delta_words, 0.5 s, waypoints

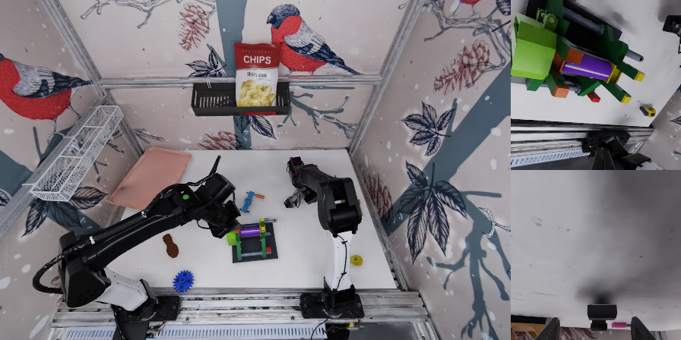R 249 846 556, 46 87 20, -40 0 92, 47. L -62 672 326, 49 86 11, 74 -48 48, 0. Camera 881, -1 77 64, 100 1 0

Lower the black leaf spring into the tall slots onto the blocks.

R right 6 down 17 away 8 tipaway 1 tipleft 1 open 1
